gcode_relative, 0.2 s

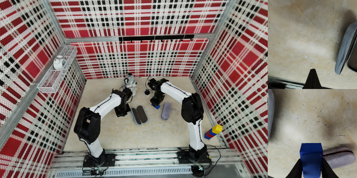R 362 -108 90, -1 0 -100, 71 -71 0, 31. L 273 148 103, 1 -1 -100, 32 -95 2, 0. Camera -135 68 881, 65 0 -76, -3 -100 -2

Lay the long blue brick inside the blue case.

T1 G91 G1 X-6.4 Y26.9 Z4.7 A0.5 B-1.0 C-7.4 S25.4
